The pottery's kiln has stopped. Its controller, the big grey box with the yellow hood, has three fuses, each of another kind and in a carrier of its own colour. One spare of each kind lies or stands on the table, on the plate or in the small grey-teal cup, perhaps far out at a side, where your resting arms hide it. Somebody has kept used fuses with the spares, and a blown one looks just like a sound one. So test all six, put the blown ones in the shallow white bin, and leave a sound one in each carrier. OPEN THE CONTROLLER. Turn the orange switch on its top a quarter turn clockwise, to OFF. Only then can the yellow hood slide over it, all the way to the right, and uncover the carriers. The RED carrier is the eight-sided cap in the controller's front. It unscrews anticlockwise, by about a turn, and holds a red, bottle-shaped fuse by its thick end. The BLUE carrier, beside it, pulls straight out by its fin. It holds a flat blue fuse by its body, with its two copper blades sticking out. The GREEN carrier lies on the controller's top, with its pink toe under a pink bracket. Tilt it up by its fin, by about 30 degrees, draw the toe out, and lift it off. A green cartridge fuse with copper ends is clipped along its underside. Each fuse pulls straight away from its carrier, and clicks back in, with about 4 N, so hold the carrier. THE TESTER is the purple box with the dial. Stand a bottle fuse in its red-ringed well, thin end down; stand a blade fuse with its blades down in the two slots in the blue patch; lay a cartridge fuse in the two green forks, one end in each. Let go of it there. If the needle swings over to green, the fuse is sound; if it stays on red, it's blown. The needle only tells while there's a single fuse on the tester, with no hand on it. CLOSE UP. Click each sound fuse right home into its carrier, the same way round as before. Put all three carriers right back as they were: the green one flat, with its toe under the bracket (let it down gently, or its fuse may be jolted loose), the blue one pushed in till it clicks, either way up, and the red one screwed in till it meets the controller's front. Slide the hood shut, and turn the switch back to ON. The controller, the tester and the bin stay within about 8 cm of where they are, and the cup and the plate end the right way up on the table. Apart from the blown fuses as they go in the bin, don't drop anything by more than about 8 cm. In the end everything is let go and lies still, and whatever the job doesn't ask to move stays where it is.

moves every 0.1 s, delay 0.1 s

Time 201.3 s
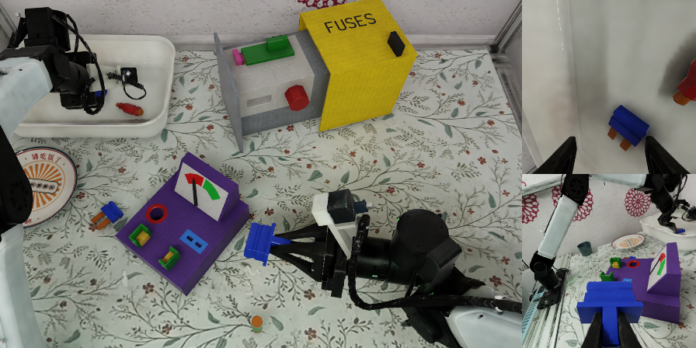C561 R505638297403511520522527594012 L408668398495581558508558419059

hold
L500502499
L501503498
L501502499
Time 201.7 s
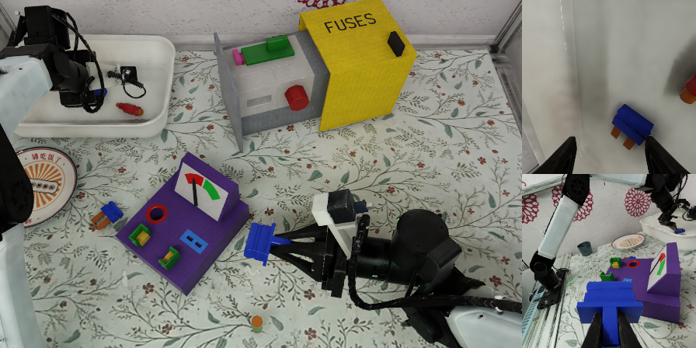C561 R505638297403511520522527594012 L408667399494581558507559419060

hold
hold
hold
hold
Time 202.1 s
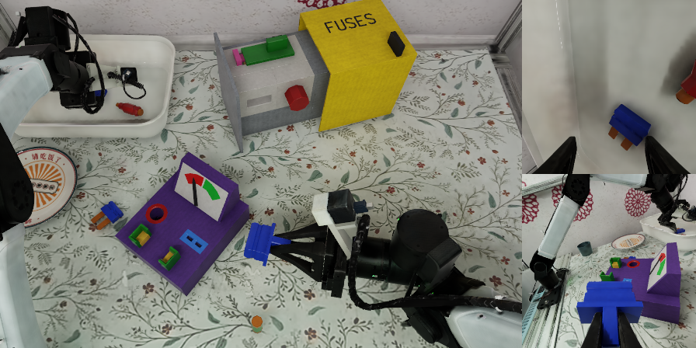C561 R505638297403511520522527594012 L408668398494582557507558419060

hold
L502487496
L504476492501500498500
L509461483501501493500
L514445476503501488500
L521436466504501480500
L525437459504501474500
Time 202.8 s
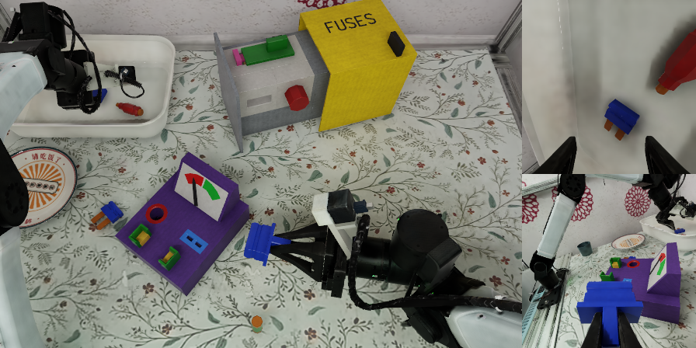C561 R505638297403511520522527594012 L410662394498583556509556417060

L526452456502502472500
L527466455500502472500
L526477460499503475500
L527480459498503476500
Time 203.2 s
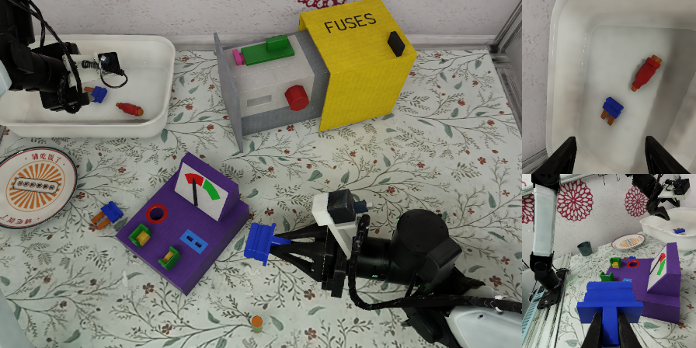C561 R505638297403511520522527594012 L415650382517581557521554418060

L526479458499503476500
L524478459500503478500
L522479457500503477490
L522481457500503476490
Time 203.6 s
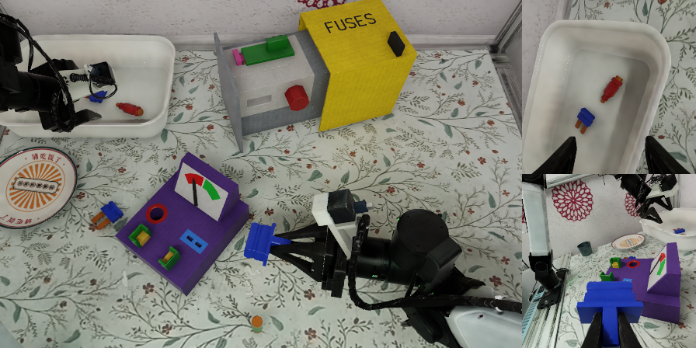C561 R505638297403511520522527594012 L421648369533578553529545415058

L520485459500503477494
L518489458501502478500
L516491458502501478500
L513493459502500479500
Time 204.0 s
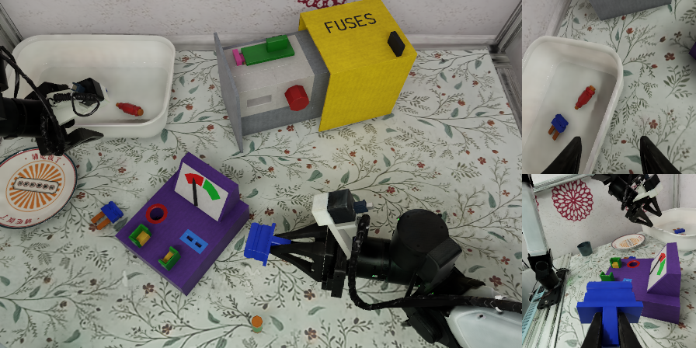C561 R505638297403511520522527594012 L424649356547573549536535413051

L509495462502498479500
L506499463503497480500
L504503462502496480500
L502507464502494482500
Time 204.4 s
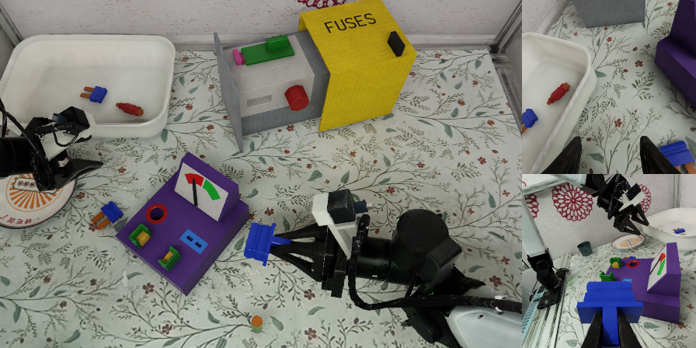C561 R505638297403511520522527594012 L425653343557566549545525414051

L499508467502493483500
L498510467502493484500
L499503477504495487500
L499505479503494488500
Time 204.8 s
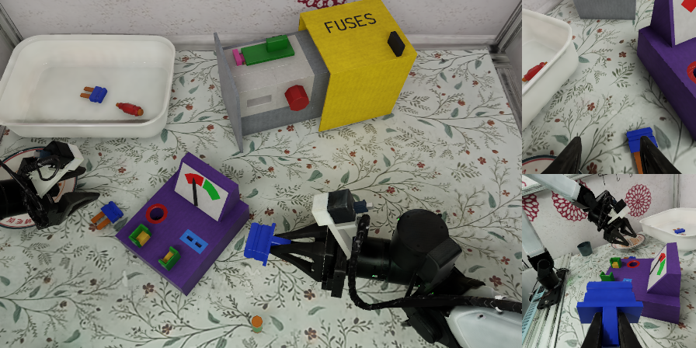C561 R505638297403511520522527594012 L422661331560561552556514418051

L500505480503494489500
L499508477502493489500
L499507479502494490500
L501501485503496492500
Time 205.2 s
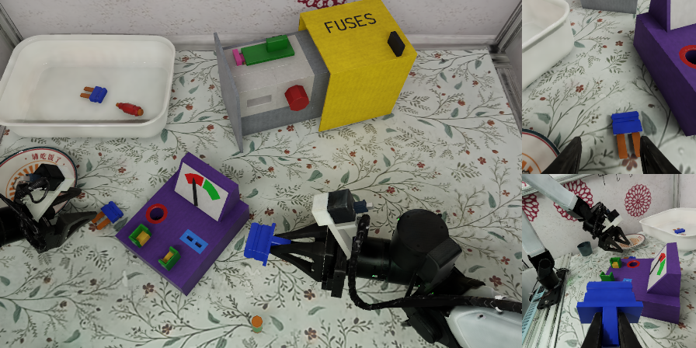C561 R505638297403511520522527594012 L420667325560557555563508423051

L502499489504497493500
L503498489503498493500
L504499488502498493500
L505500489501498493500
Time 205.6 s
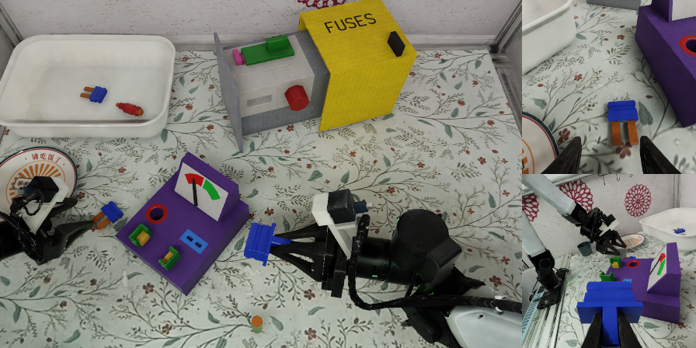C561 R505638297403511520522527594012 L418670322559555559567506426051

L506501489501499493500
L506501489501499493500
L505501489501498493500
L506501489501499493500
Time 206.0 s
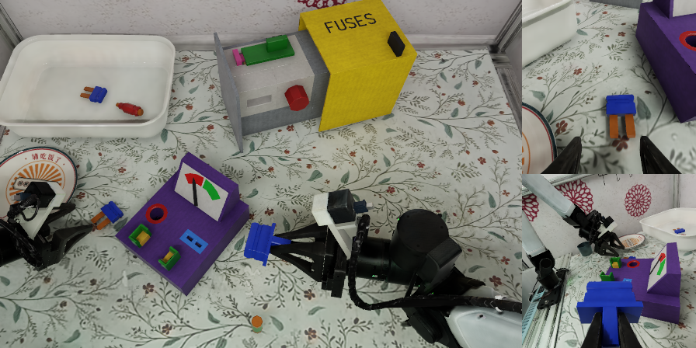C561 R505638297403511520522527594012 L418671320559555560569505428051

L507500491501500494500
L507498493501500494500
L508497494501501494500
L508497494501501495500
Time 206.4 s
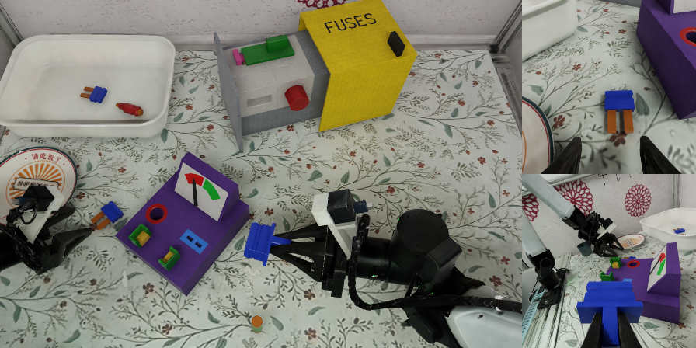C561 R505638297403511520522527594012 L417672319559554560570503429051

L508497494501501495500
L508496494502501495500
L507497494502500495500
L504496497502500497500
L501496500
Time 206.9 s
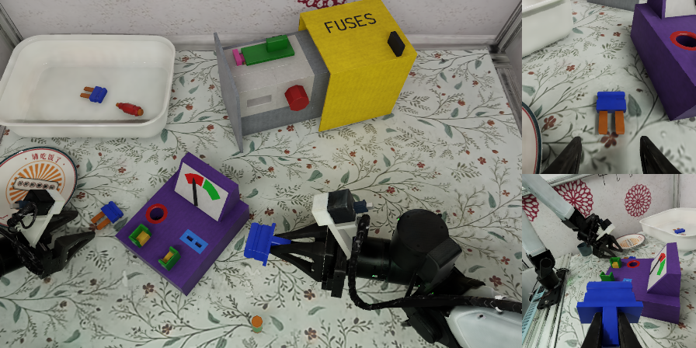C561 R505638297403511520522527594012 L419672317561552560570500428050

L499496502
L499497501
L499498501
hold
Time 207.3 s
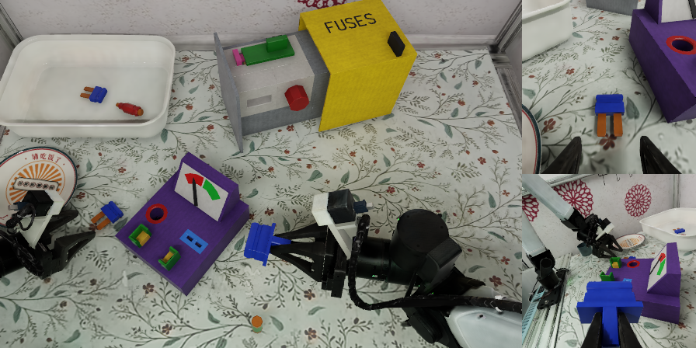C561 R505638297403511520522527594012 L420671318562550561570501428050

hold
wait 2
R498501502503501498490 L503504503
R495503504506501496490 L506508507
R491505509510503493490 L510513511500500501500
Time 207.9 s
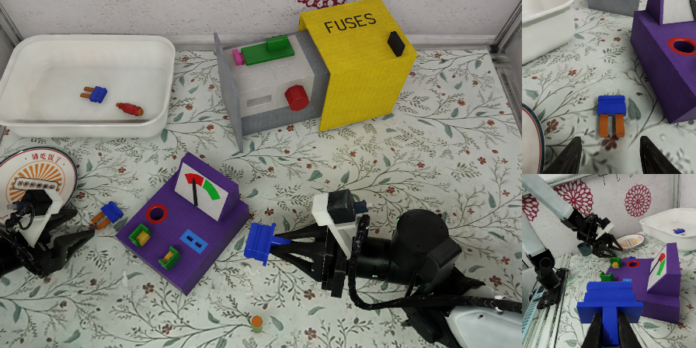C561 R505638297403511521523526594012 L419671318561550562570502429050

R488506513514505490490 L513519514
R486508515515506488490 L513521513498500501492
R487511517515507487490 L509520512497498501492
R489513516512507488490 L503514509498498503500
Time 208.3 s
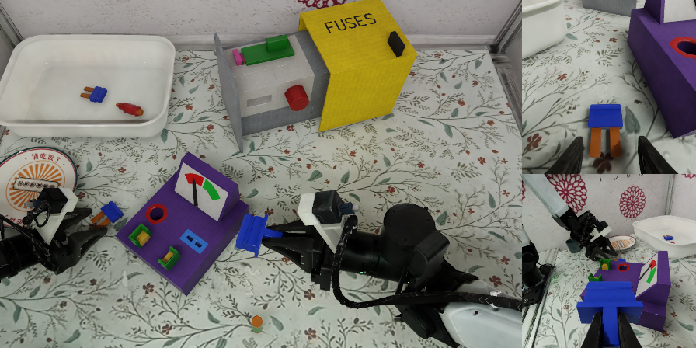C561 R502637301405515526528512595012 L424675321563549560569500428045

R491513514510506489490 L500510506499498503500
R494510509507504492490 L498508504499498503500
R497506505504502494490 L500509501498499502500
R498503502502501497490 L500509500497499502500
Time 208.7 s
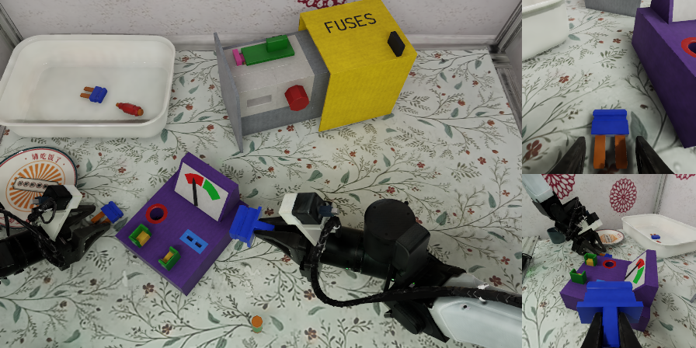C561 R500640305408521534534500594012 L425676322562548562570501429043

R497502500 L501510499497499502500
R497500499 L501509499497500502460
R497500499 L501506500498500502460
R497500499 L500503501499500501473
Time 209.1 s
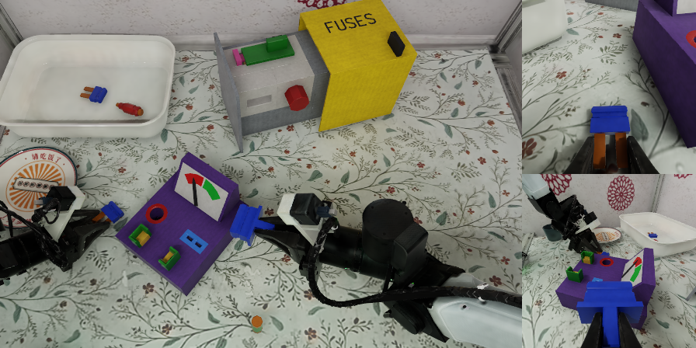C561 R500641305409522535535499594012 L425677322562550561570500429028

L499503501499500501472
L500496498498500500472
L500488497497500500490
L504478493494501499490
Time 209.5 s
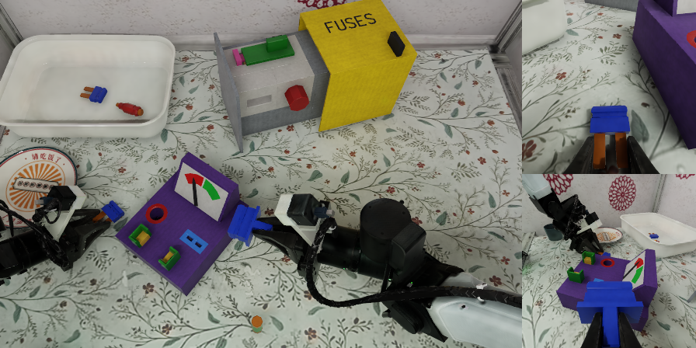C561 R499641305409522534535498594012 L425677322562550561570500429028

L509469489491503497490
L516459491493509497490
L521455493494513498490
L521462493495513498490
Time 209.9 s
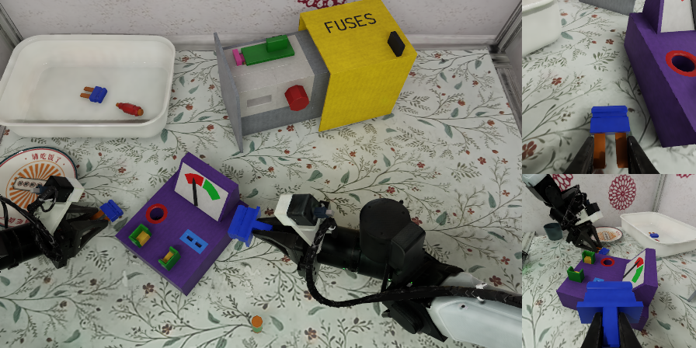C561 R499641305409522534535498594012 L427670321563555554568495427028

L524462492496514498490
L525461493497516499490
L524460496500516499490
L527457497501519499490
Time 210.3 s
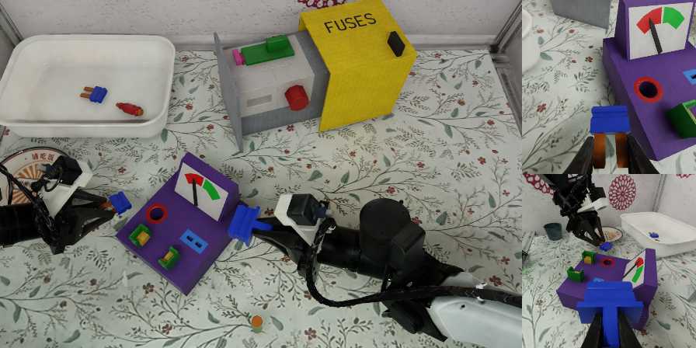C561 R499641305409522534535498594012 L434660321570558542556492418028

L530459494500521499490
L525467493500517498490
L527472491499518497490
L530475487497520496490
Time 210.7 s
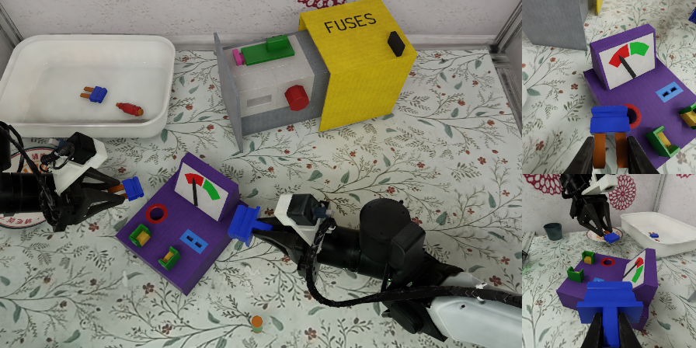C561 R499641305409522534535498594012 L441650323575559529540495408028

L536474488498524495490
L538473487500526494490
L537477484501525493490
L538479482501525491490
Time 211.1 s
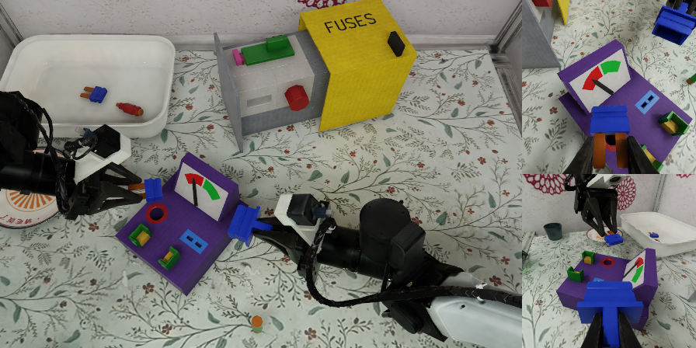C561 R499641305409522534535498594012 L451646322579560509516493402028

L538482482502525489490
L539484483503524487490
L537487484503522486490
L534488485503519486490
